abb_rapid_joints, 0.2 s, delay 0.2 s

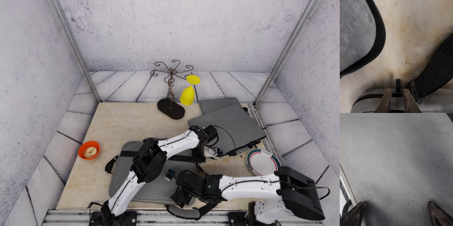R joints 73 85 42 -14 7 12, 122 23 64, 28 49 -83, 86 -51 -1, 86. L joints -54 133 114 -62 6 41, 274 -98 52, 1 -17 -99, -100 8 -2, 15. Camera -128 63 876, 66 0 -75, 0 -100 1
T_ROB_R: MoveAbsJ [73.1,84.8,42.0,-14.3,6.9,11.8], vmax, fine, tool0;
T_ROB_R: g_MoveTo 86.3;
T_ROB_L: MoveAbsJ [-54.3,133.3,113.8,-62.2,5.8,40.5], vmax, fine, tool0;
T_ROB_L: g_MoveTo 15.4;

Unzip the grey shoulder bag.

T_ROB_R: MoveAbsJ [73.2,85.6,41.6,-16.2,7.3,11.8], vmax, fine, tool0;
T_ROB_R: g_MoveTo 86.2;
T_ROB_L: MoveAbsJ [-54.2,133.3,113.0,-61.3,6.1,40.5], vmax, fine, tool0;
T_ROB_L: g_MoveTo 15.5;
